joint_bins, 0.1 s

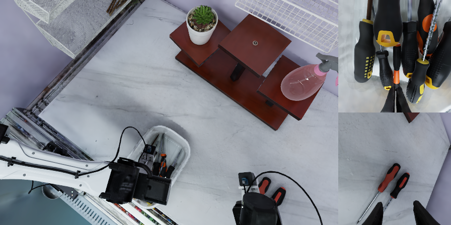R joints 30 59 39 -40 27 -22, 250 -240 129, 60 -17 -78, 52 -65 55, 43. L joints -67 88 54 -51 2 -86, 97 53 58, -1 -8 -100, 31 -95 8, 4. Camera 148 -5 759, 26 17 -95, 57 -82 0

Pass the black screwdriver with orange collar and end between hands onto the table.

128 128 128 128 128 128 119 128 130 126 131 128 128 11
